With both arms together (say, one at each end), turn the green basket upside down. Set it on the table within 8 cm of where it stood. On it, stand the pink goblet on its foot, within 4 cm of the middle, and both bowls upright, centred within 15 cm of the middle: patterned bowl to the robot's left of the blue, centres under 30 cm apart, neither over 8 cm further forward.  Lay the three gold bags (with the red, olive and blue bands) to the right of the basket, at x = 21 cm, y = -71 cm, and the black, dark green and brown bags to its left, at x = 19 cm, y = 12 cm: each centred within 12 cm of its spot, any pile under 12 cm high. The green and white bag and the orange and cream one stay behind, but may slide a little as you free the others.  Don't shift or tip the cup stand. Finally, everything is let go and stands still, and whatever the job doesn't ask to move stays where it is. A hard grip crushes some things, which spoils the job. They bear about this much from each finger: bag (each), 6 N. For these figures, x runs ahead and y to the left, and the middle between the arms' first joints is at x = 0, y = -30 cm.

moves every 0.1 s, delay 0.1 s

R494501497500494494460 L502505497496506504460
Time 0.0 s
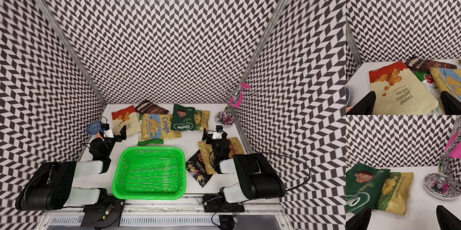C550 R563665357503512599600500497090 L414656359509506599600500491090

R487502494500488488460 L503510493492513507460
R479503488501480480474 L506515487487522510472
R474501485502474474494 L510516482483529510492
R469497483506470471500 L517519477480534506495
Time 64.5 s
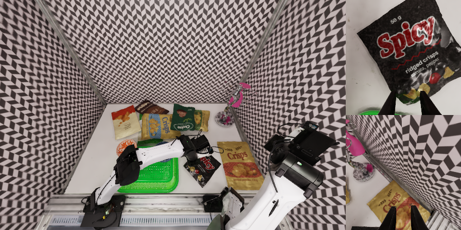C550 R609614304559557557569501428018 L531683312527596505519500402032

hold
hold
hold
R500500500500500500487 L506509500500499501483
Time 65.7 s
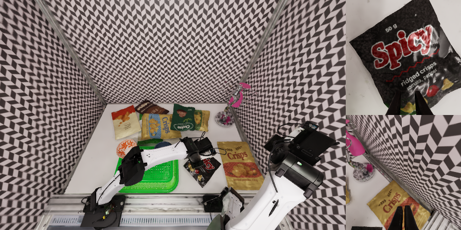C550 R609614304559557557569501428002 L536686311529596505520499402019

L503527503501498502500
L502530502500498503500
L500534501500499504500
L498537501500499505500
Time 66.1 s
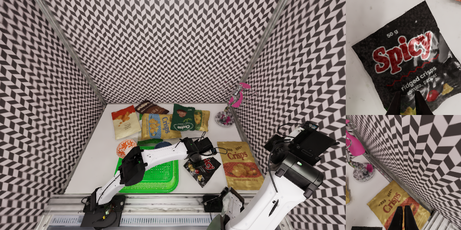C550 R609614304559557557569501428002 L538686311531595506520499402019

L497536500500499505500
L497533500500499505500
L497529501500499505500
L498528501500499505500
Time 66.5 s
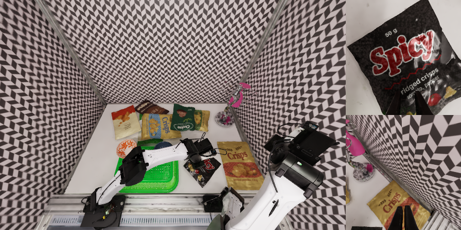C550 R609614304559557557569501428001 L538688311531595506520499402019

L497528501500498505500
L497527501500498505500
L497523501500499504500
L498514501
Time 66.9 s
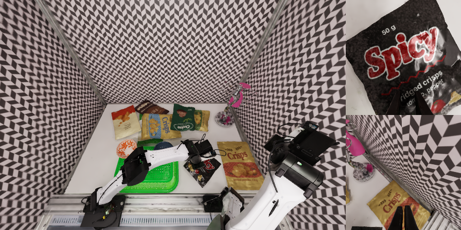C550 R609614304559557557569501428001 L538692311529595505521499402019

L498507501
L498507500
L498505500
hold
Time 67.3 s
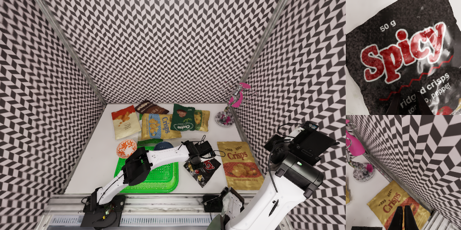C550 R609614304559557557569501428001 L538695311527596506521500402019

hold
hold
L499495503500500500508
L498491505500500500508
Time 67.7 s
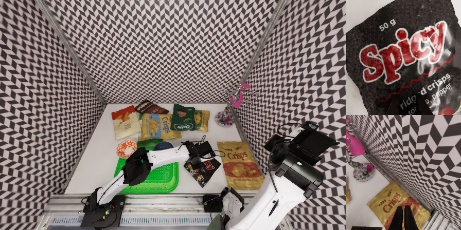C550 R609614304559557557569501428001 L537696311527596506521500402019

L498491505500500500507
L499491504
L501491503
L501492503
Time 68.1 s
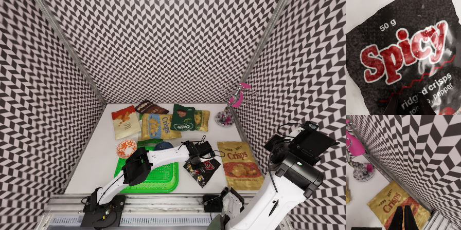C550 R609614304559557557569501428001 L537695311526596506521500402023

L501492503
L501493503
L501493503
L501495503
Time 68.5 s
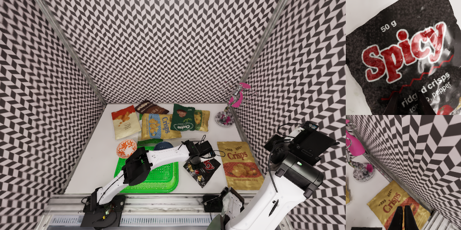C550 R609614304559557557569501428001 L537694311527596506521500402023

L499498502
L499499502
hold
hold
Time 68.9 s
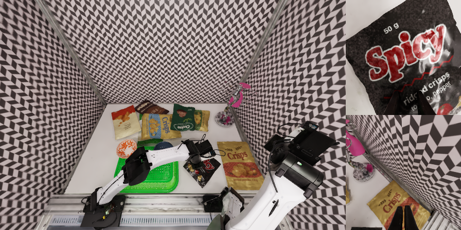C550 R609614304559557557569501428001 L537694312527596506521500402023

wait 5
L501500499
L501502499
L501503499
L501504499
L501505499
L501506499
L500508499
L500509499
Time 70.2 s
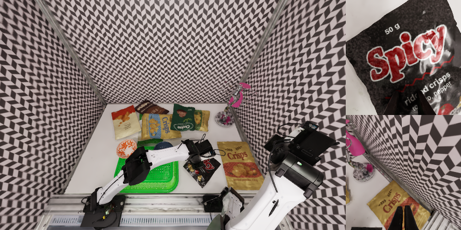C550 R609614304559557557569501428001 L538694312527596506521501402024

L499510498
L498512498
L497513498
L497514498
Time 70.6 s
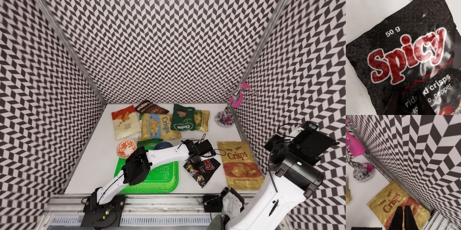C550 R609614304559557557569501428001 L538694312528596507521501402024

L498514498
L498514498
L497515498
L496517497
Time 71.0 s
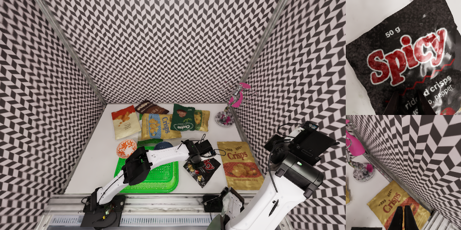C550 R609614304559557557569501428001 L538694313529596507521501402024

L496518497
L496518497
L497516498
L497517497
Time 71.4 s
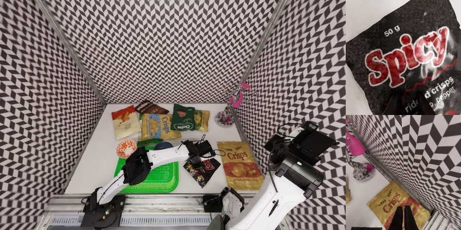C550 R609614304559557557569501428001 L538695312529596507521501402024

L497517497
L496518497
L496518497
L500500500500500500500
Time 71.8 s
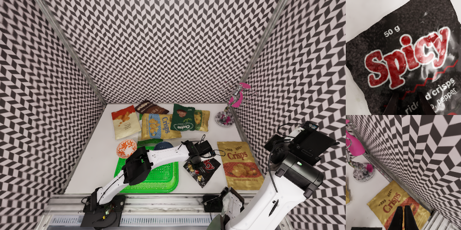C550 R609614304559557557569501428001 L538696313529595507521501402024

L500500500
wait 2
L500500500500500500482
L500500500500500500482
L499501500500500500489
hold
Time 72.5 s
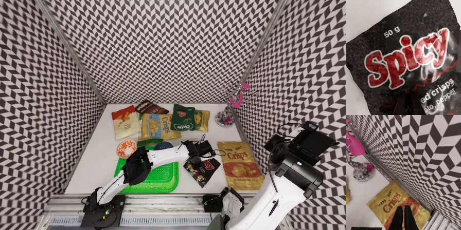C550 R609614304559557557569501428001 L539696313529595507521501402006

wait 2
L499493500500500500507
L499486500
L499475499
L499465499
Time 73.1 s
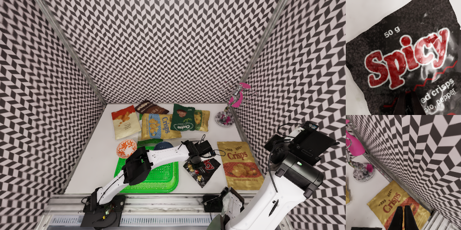C550 R609614304559557557569501428001 L538695312529596507521501402006

L498454500
L495447499
L494457498
L494467498
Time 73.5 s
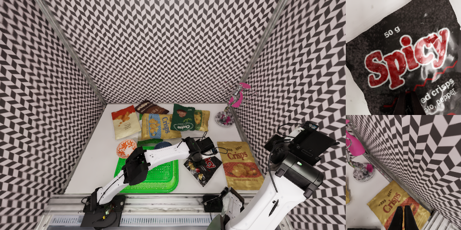C550 R609614304559557557569501428001 L539688313528596507521501402006

L495477498
L497482499
L499482500
L500481500
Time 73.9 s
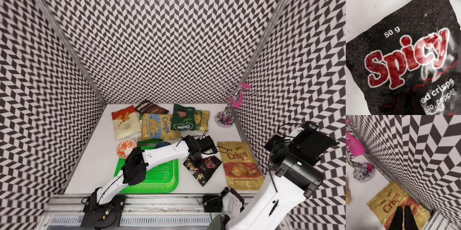C550 R609614304559557557569501428001 L537684312527596506521500402006

L501482501
L502484501501500497500
L502490501
hold
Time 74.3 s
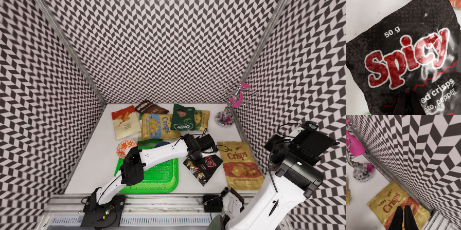C550 R609614304559557557569501428001 L538679312529595507521501402006

L499504499
L499505499
L500505500
L500505500
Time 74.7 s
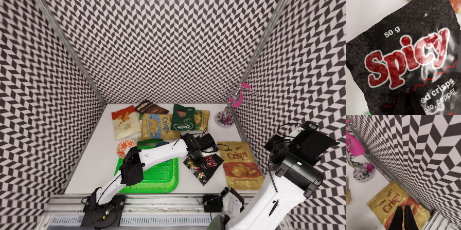C550 R609614304559557557569501428001 L538678312530595507521501402006

L500505500
L500504500
L500504500
L500504500
L500504500
L500504500
L500504500
L500504500
L500504500
L500504500
L500504500
L497498517501497500500
L493492533501494498500
L485484553502490497500
L477478564503487497500
L470476565503486497500
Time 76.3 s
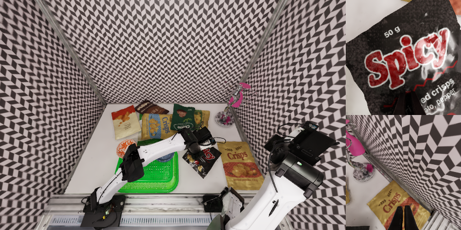C550 R609614304559557557569501428001 L535675324532594511528501404006

L465478560502486498500
L457482552501486500500
L453480549501485500500
L447478545500484501500
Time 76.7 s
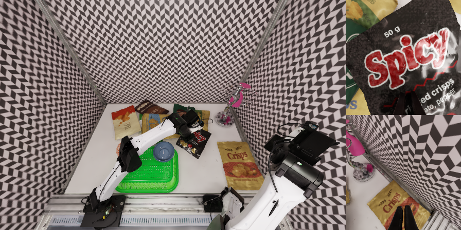C550 R609614304559557557569501428001 L524670346532593518544502410006

L443473541500483500500
L438469536500482500500
L435465533501481499500
L431467525500480500500
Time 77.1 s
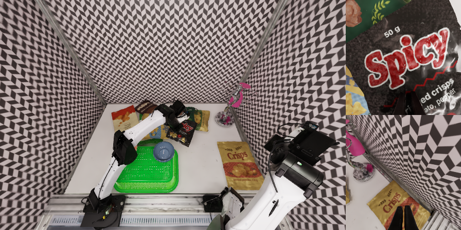C550 R609614304559557557569501428001 L506669361526594521559501419006

L428472521499479501500
L426478516499478502500
L425481512499477502500
L423482507499477502500
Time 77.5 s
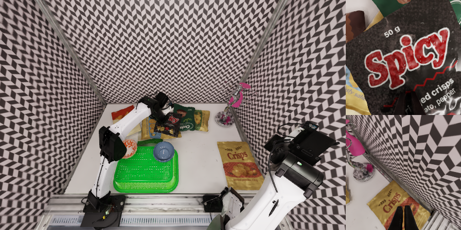C550 R609614304559557557569501428001 L483664370520595523575500434006

L424480505501476501500
L424480501502476501500
L424481498503475501500
L425482494504475501500
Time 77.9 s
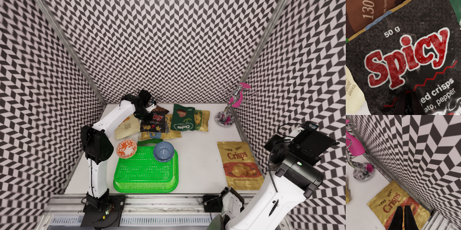C550 R609614304559557557569501428001 L458663372513597522588499453006

L425483491505474501500
L427485485505473501500
L428486481506472501500
L430489474506471501500
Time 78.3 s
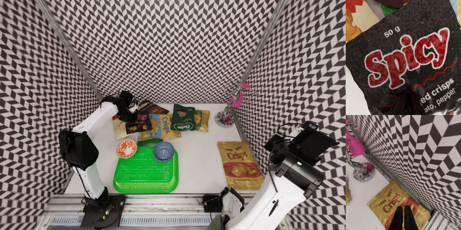C550 R609614304559557557569501428001 L433661368506597524598500478006

L432490469506471502500
L436493463506470502500
L439495459507469502500
L444500452506469502500
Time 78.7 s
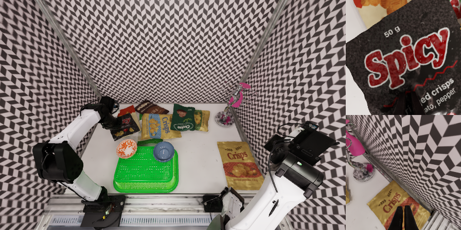C550 R609614304559557557569501428001 L414661359499597525600500503006

L447502448506468502500
L454506445505468503500
L459509442504468503500
L466514439503467503500
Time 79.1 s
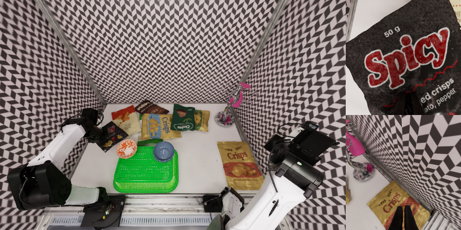C550 R609614304559557557569501428001 L395665339490596525593500538006

L470518436503467503500
L475523435502467503500
L478526434502467504500
L483529441502469504500
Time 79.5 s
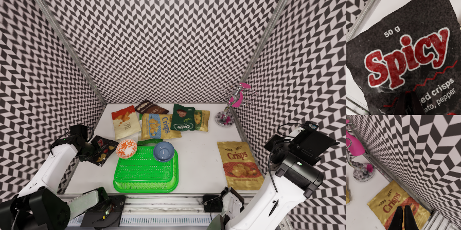C550 R609614304559557557569501428001 L387672318482596521576500565006

L487532446501471504500
L490532465501479504500
L492531481501486504500
L493529494502492505500
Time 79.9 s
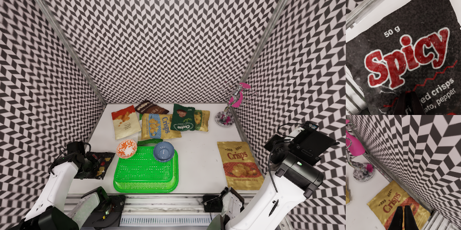C550 R609614304559557557569501428001 L385683301478596514557501582006

L492529500503495505500
L492519501502496505500
L492508502502496505500
L492499503503496505500
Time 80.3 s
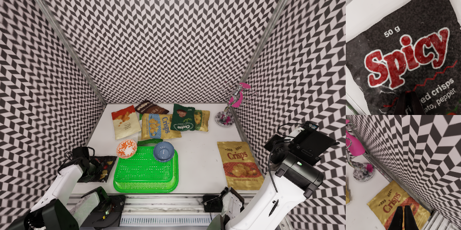C550 R609614304559557557569501428001 L385692300478597514555501583006

L493499500502497505500
L495499498501497504500
L495500496500497504500
L497500496500497503500
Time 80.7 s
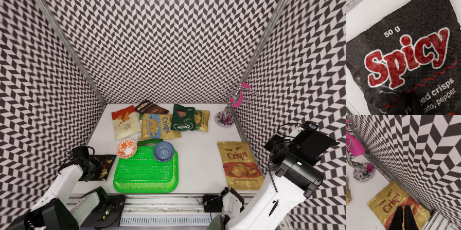C550 R609614304559557557569501428001 L384692301475596516554500584006

L498500497
hold
hold
hold
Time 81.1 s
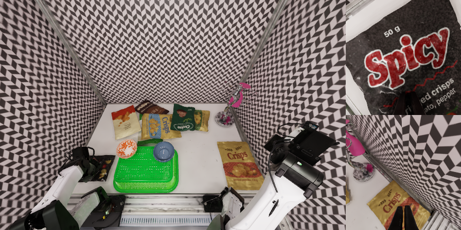C550 R609614304559557557569501428001 L383692301473595515552501585006

hold
hold
L501500500500501499518
L501500500500501499518
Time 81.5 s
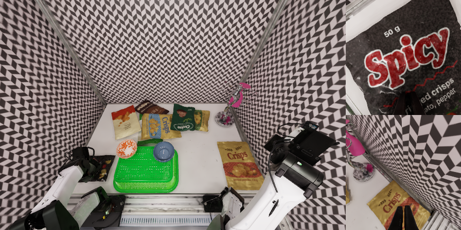C550 R609614304559557557569501428001 L383692301472595515552502586008

L501500500500501499513
hold
hold
hold
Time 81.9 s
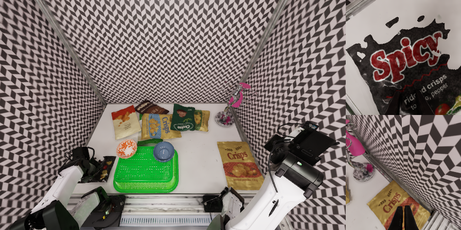C550 R609614304559557557569501428001 L383692301473595515552501586021

L505487498
L509473495
L514461502500504500500
L517455510501507499500
L523460527500515498500
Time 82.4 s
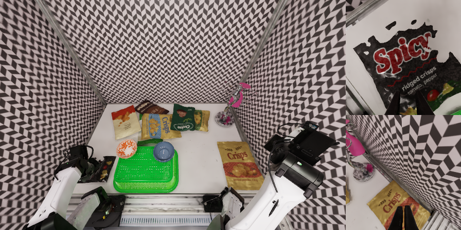C550 R609614304559557557569501428001 L385684302473594519555499583021

L527465540500521497500
L534469554501527497500
L538473562502530497500
L543476564503531499500
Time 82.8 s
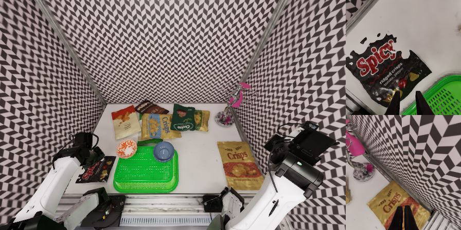C550 R609614304559557557569501428001 L394672315480595526573497568021

L546475567506531500500
L551478567507531501500
L554481567508530501500
L558483564508529501500
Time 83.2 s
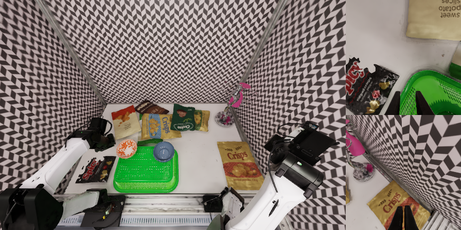C550 R609614304559557557569501428001 L409667334490594533592496540021

L561485562509528502500
L565487559510527502500
L568489556510526502500
L571491552511525501500
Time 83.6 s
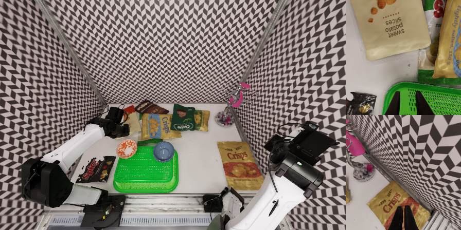C550 R609614304559557557569501428001 L428664352499592540599496511021

L574492550511524501500
L577495546512523501500
L579496544512522500500
L580499540513521500500
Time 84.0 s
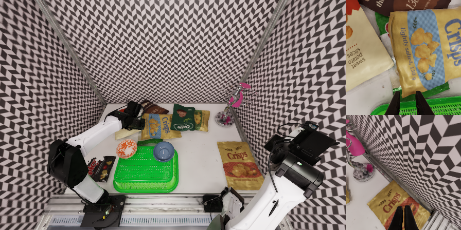C550 R609614304559557557569501428001 L451664365509588546599498485021

L580500538513520499500
L581504535514519499500
L582507534515519499500
L582513532515518499500
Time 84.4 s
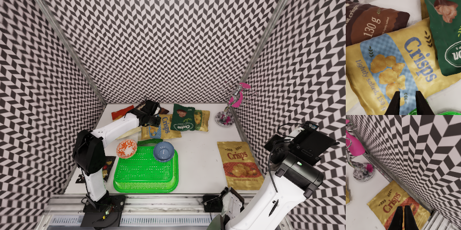C550 R609614304559557557569501428001 L473666373518585550594499466021

L582517531516517499500
L578525529516515500500
L575531527516514500500
L552520521512509500500
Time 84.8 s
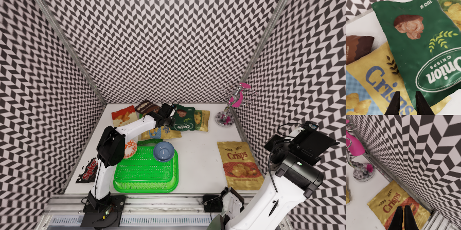C550 R609614304559557557569501428001 L498674380528579554586504449021

L529507515509505499500
L512492512507501498500
L508486512507500497500
L507487511506500497500
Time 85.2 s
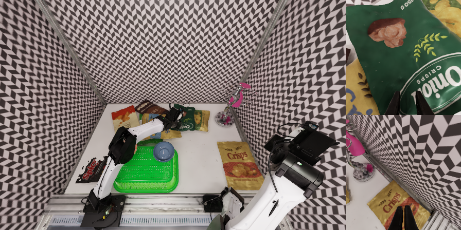C550 R609614304559557557569501428001 L509683381532577555581508442021

L506489510506500498500
L505491508505500498500
L503496505503499499500
L502501502
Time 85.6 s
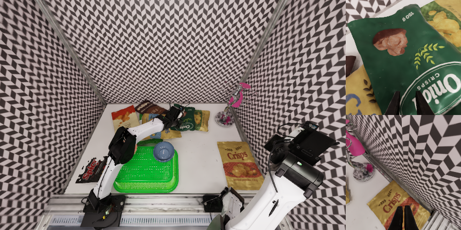C550 R609614304559557557569501428001 L511679384534573559581509442021

L501502500
L501504499
L500506499
L500506499
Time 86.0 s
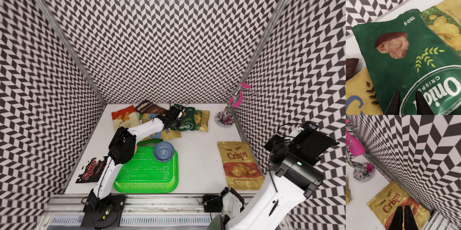C550 R609614304559557557569501428001 L511678384534572561581510443021

L499505499
L500503499
hold
hold
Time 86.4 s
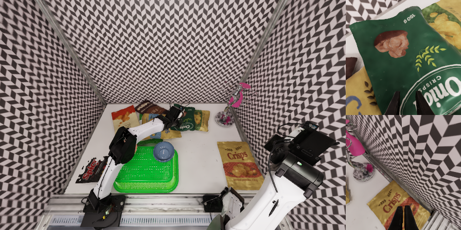C550 R609614304559557557569501428001 L511679384533573560581510443021

L507504509
L514507518
L513507517
L509513512497500502500
L505515508496500503500
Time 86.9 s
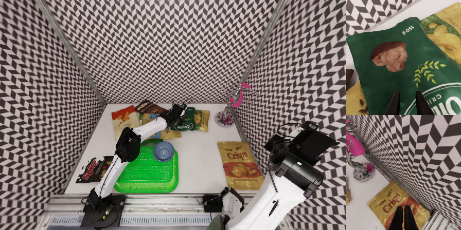C550 R609614304559557557569501428001 L516680390535571562582510443021

L507513510497500502500
L504514508497500502500
L500513503496500502500
L497513500496500502500
